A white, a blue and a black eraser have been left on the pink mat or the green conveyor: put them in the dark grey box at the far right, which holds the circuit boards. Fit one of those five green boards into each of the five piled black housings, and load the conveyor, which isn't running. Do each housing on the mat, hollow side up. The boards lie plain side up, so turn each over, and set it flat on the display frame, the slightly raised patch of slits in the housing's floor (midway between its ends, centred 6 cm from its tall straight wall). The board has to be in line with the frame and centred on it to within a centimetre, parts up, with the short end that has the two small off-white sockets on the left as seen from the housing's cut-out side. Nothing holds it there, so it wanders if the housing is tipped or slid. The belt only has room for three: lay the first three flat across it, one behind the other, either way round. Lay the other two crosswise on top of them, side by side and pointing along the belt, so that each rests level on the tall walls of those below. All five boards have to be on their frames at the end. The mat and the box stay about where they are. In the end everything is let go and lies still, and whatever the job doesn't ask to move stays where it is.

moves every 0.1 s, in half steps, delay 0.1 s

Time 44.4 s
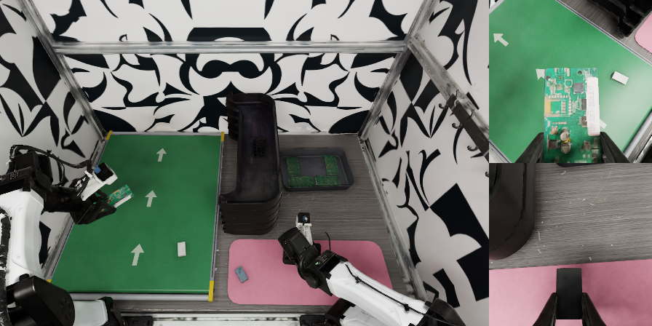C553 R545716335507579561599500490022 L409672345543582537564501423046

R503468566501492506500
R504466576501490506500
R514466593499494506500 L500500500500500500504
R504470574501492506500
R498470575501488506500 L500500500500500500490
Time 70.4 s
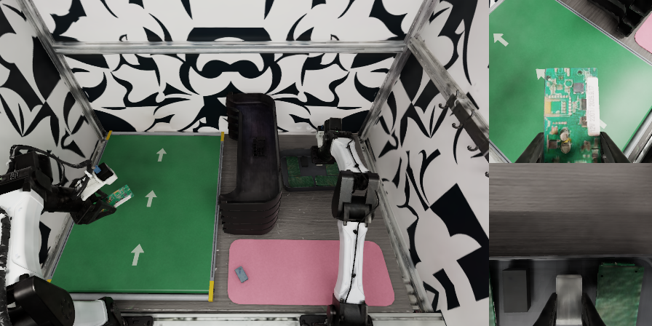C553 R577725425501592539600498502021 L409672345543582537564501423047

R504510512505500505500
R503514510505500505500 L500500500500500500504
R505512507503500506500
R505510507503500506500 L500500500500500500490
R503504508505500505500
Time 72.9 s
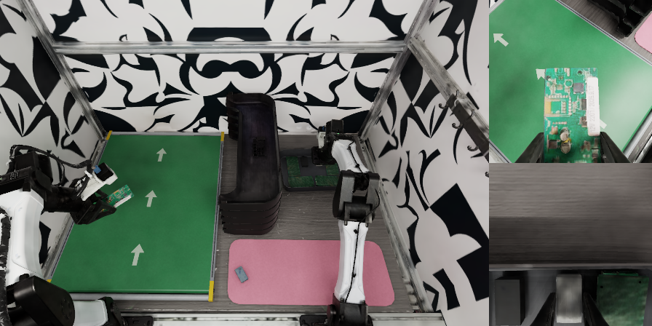C553 R578727426499591542600501502028 L409672345543582537564501423047

hold
L500500500500500500504
hold
R500492498 L500500500500500500490
R500480498
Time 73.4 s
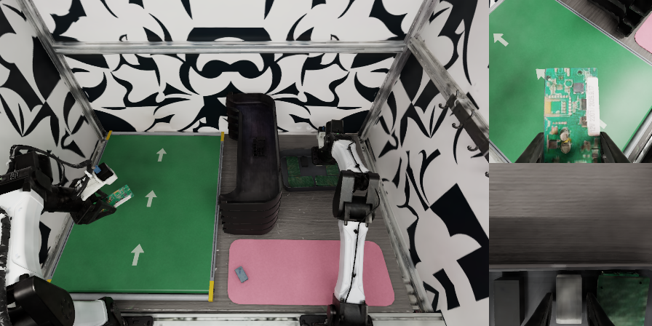C553 R578727426499591542600501502032 L409672345543582537564501423047

R500456498502500500500 L500500500500500500504
R500432498504500499500
R492402487 L500500500500500500490
R487376478508498497500
R475362449503496496500
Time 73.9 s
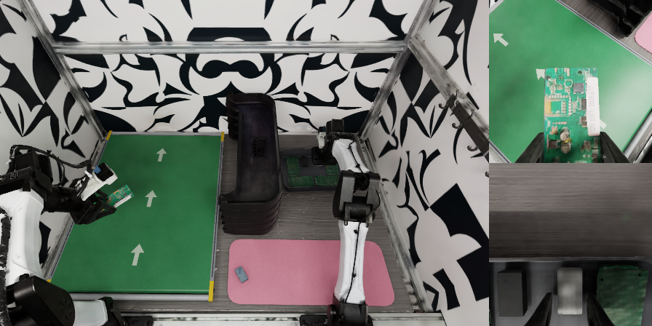C553 R578724425498592540600501502032 L409672345543582537564501423046

R467372422497496494500 L500500500500500500504
R461404406491494493500
R459434407489494493500 L500500500500500500490
R464454408487494492500
R479468434491496493500
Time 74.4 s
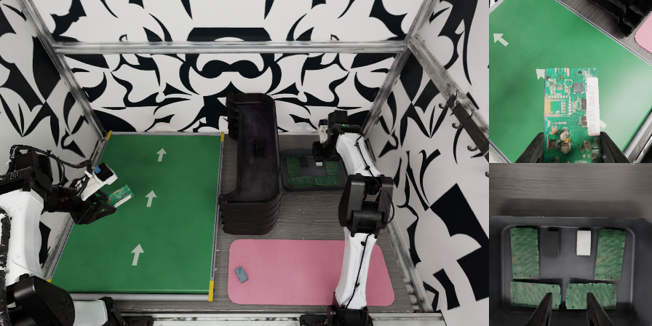C553 R572705411498592539600500506032 L410672345543582537564501423046

R483462434493496493500 L500500500500500500504
R483454430497496492500
R478448414495496493500 L500500500500500500490
R479448436499496492500
R480448438501494494500
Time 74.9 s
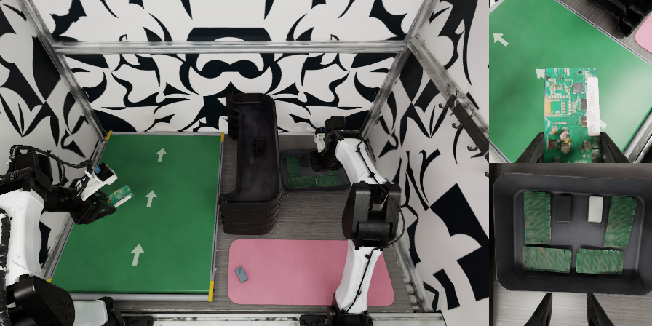C553 R568701398499594534600498508032 L410672345543582537564501423046

R481456430499494494500 L500500500500500500504
R478460414497494494500
R481460436499496494500 L500500500500500500490
R479458436503494494500
R479462430503494494500
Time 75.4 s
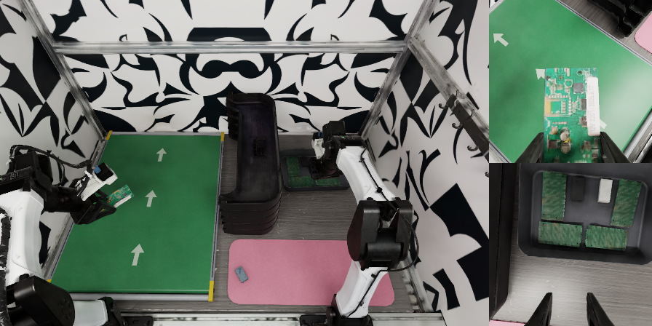C553 R563694386499594534599497512032 L410672345543582537564501423046

R474466413501494494500 L500500500500500500504
R480464438503496496500
R478464438505496495515 L500500500500500500490
R475470433503496496515
R469474417503494496508
